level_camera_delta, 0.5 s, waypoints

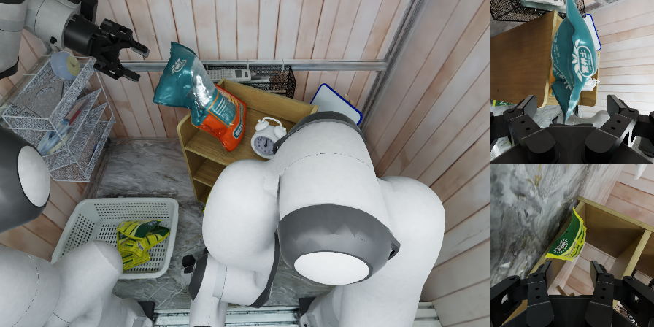R -81 795 379, 1 37 93, -42 -84 34, 46. L -252 349 588, 84 55 0, 54 -83 -17, 85. Camera 890, 0 78 63, 100 0 0

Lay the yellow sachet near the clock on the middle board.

R483531490495523546501 L500500500
